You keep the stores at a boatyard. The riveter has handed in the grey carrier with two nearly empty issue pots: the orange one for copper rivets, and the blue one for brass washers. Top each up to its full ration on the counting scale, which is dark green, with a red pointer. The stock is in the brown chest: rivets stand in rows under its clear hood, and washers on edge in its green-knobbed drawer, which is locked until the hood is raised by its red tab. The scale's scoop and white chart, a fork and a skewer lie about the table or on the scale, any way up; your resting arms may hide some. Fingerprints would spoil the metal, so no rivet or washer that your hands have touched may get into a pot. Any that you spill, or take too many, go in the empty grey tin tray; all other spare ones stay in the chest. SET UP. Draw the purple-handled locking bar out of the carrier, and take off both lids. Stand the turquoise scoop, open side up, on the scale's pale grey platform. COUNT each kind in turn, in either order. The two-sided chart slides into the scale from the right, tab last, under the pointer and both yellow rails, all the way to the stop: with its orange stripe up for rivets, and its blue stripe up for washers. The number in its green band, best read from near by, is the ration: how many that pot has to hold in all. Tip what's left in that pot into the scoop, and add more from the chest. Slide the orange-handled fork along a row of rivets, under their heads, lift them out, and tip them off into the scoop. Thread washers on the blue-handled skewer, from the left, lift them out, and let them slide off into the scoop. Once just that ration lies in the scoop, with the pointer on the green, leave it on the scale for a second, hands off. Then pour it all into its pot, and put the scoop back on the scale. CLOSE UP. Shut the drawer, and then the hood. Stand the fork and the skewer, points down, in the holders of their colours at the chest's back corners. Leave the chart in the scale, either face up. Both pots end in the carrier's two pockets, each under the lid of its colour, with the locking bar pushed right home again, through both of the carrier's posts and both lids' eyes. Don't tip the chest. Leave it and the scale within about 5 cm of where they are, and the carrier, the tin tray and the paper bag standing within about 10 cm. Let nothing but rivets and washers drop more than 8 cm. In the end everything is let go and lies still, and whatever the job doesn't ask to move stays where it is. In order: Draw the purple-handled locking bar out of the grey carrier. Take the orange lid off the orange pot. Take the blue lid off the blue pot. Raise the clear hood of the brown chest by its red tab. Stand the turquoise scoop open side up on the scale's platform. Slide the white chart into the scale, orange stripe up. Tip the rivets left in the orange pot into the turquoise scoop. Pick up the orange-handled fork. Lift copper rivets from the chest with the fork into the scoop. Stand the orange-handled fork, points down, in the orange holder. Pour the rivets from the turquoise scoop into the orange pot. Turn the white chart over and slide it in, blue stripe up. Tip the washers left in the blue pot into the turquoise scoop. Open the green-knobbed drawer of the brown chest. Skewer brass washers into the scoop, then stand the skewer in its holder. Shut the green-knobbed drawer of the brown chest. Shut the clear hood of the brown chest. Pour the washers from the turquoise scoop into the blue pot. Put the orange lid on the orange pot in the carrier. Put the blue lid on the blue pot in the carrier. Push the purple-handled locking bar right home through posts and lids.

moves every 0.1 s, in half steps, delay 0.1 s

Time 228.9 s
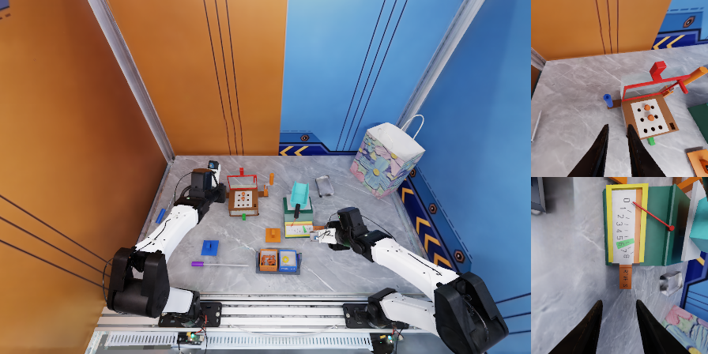C550 R559704349476582552496445584043 L454677384513562578599500484024

R491486508506498507500
R495490505503500505500
R498492502
R500494502
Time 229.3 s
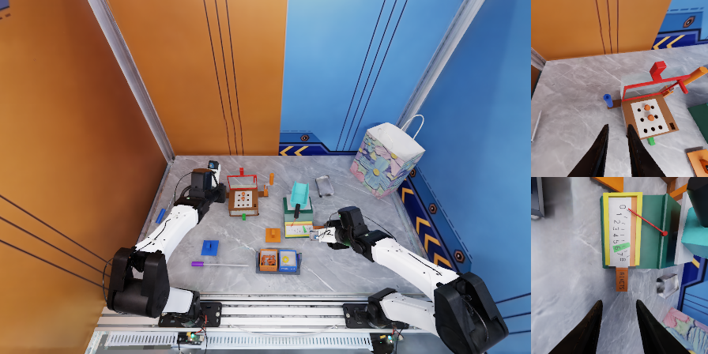C550 R558703350473580553496444583043 L454677384513562578599500484024

R500494500
hold
hold
hold
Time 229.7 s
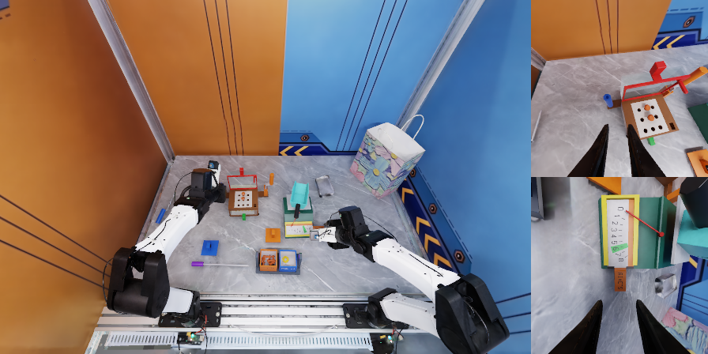C550 R558702350472579554497443582043 L454677384513562578599500484024

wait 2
R495512507
R493522516
R491526518
R491526518
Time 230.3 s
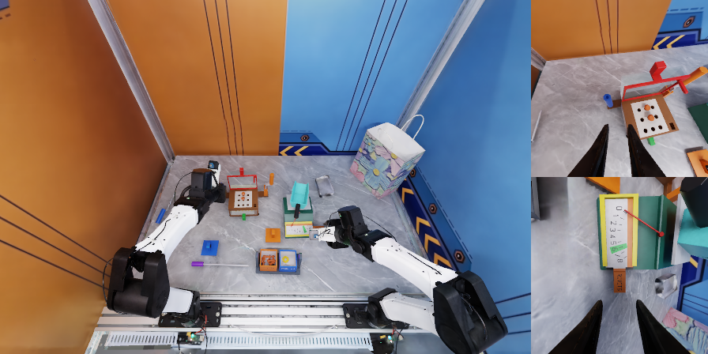C550 R558703351472580554497443582043 L454677384513562578599500484024

R491520516
R493520516
R493522514
R493524514
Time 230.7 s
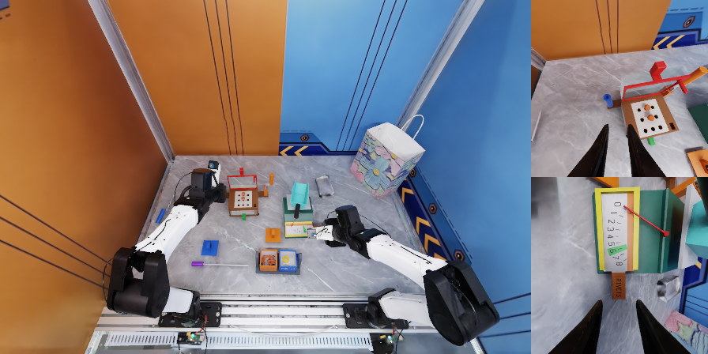C550 R556706354472579554498443582043 L454677384513562578599500484024

R494524511
R494524511
R494522509
R494522509
